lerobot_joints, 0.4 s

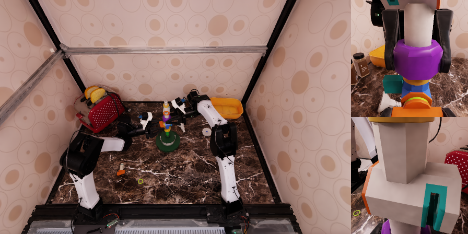R joints 21 132 121 -71 -83 -81, 402 -18 232, -25 96 -11, 97 25 0, 41. L joints -21 110 53 55 54 1, 391 18 185, 28 -96 -1, -96 -28 1, 46. Camera -131 -52 878, 64 -1 -77, -1 -100 1
{"right_j1.pos": 20.9, "right_j2.pos": 132.0, "right_j3.pos": 121.4, "right_j4.pos": -70.5, "right_j5.pos": -82.9, "right_j6.pos": -81.4, "right_grip.pos": 46, "left_j1.pos": -20.8, "left_j2.pos": 110.0, "left_j3.pos": 52.8, "left_j4.pos": 55.0, "left_j5.pos": 53.6, "left_j6.pos": 1.2, "left_grip.pos": 51}

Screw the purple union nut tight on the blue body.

{"right_j1.pos": 20.9, "right_j2.pos": 127.1, "right_j3.pos": 112.1, "right_j4.pos": -52.9, "right_j5.pos": -81.5, "right_j6.pos": -68.2, "right_grip.pos": 34, "left_j1.pos": -21.7, "left_j2.pos": 109.2, "left_j3.pos": 51.5, "left_j4.pos": 55.7, "left_j5.pos": 50.6, "left_j6.pos": 0.5, "left_grip.pos": 38}
